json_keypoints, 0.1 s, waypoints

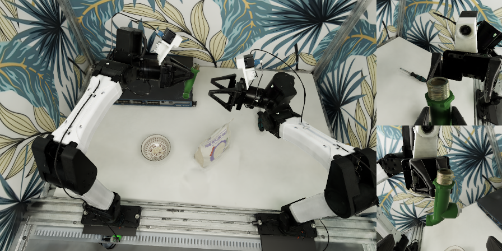R 324 -18 342, 16 98 8, 89 -11 -44, 93. L 347 60 370, 16 -95 -25, -89 -25 38, 24. Camera -131 46 869, 52 1 -86, 5 -100 2
{"right": {"points": [304.7, -136.2, 332.0, 274.2, -11.9, 366.5, 374.4, -24.5, 316.6]}, "left": {"points": [327.1, 174.3, 400.1, 326.9, 54.2, 378.5, 366.1, 65.2, 361.8]}}

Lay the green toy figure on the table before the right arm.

{"right": {"points": [305.8, -133.7, 336.8, 273.1, -9.9, 370.8, 373.9, -20.9, 321.8]}, "left": {"points": [318.5, 175.4, 415.6, 326.3, 56.9, 394.4, 349.1, 62.6, 385.8]}}
